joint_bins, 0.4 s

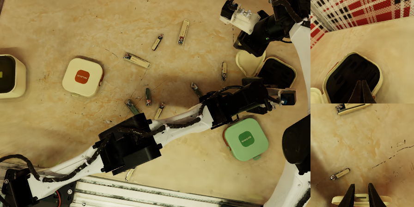R joints 8 134 122 -68 -15 -58, 484 -189 93, 11 30 -95, 92 -40 -1, 21. L joints -59 161 127 12 -2 24, 383 -316 33, 49 -78 -39, -85 -34 -39, 0. Camera 150 0 767, 18 3 -98, 16 -99 0

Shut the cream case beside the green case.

115 117 129 109 131 113 51 128 128 128 128 128 128 0
